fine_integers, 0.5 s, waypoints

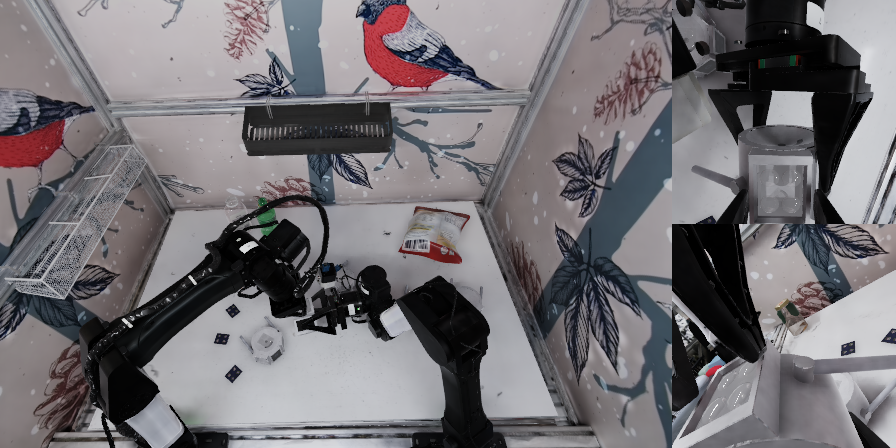R 256 34 145, -26 97 -1, 78 20 -59, 78. L 256 42 205, 8 -29 -95, -96 -27 0, 40. Camera -97 -62 895, 65 2 -76, 0 -100 -3
25622,3407,14479,-13228,-9063,-5336,7766,25627,4197,20504,23378,-17743,3509,4025

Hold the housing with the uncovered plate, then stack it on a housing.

25608,3399,14460,-13225,-9065,-5339,6582,25658,4161,20519,23417,-17754,3336,3196
